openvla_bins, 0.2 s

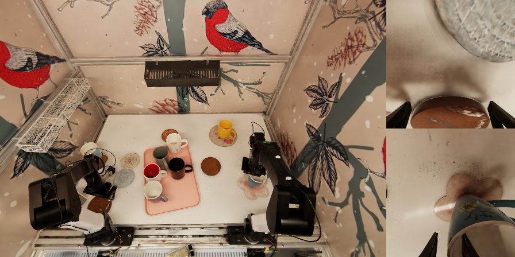R 273 215 833, 3 58 81, 96 20 -18, 28. L -441 336 850, -2 77 64, 97 18 -17, 92. Camera 877, -1 -65 -76

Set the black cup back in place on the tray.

128 128 128 128 128 128 82 129 128 128 128 128 128 254
